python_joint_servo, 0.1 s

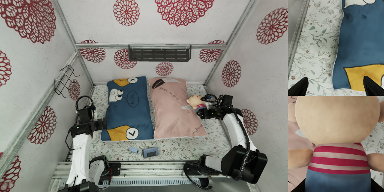R joints -17 74 61 -48 -17 -25, 312 -351 183, 55 14 -83, 21 -98 -2, 73. L joints 15 52 46 -51 2 4, 234 358 173, 56 10 -83, 17 -99 0, 92. Camera -127 64 892, 64 -1 -77, -1 -100 1
right.servo_j([-0.305, 1.290, 1.056, -0.840, -0.305, -0.429])
right.gripper.move(0.073)
left.servo_j([0.255, 0.912, 0.809, -0.885, 0.041, 0.070])
left.gripper.move(0.092)

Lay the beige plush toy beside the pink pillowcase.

right.servo_j([-0.402, 1.265, 0.972, -0.752, -0.403, -0.512])
right.gripper.move(0.067)
